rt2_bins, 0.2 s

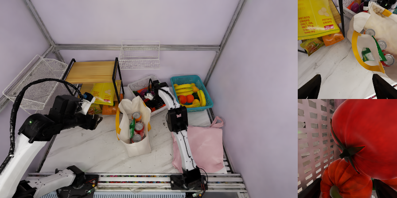R 466 -99 47, -6 31 -95, 58 -76 -28, 82. L 235 192 320, 61 -25 -75, -39 -92 -1, 79. Camera -108 -78 883, 63 0 -78, 0 -100 1

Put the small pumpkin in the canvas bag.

0 128 128 128 128 128 128 26 128 128 129 128 127 129 36
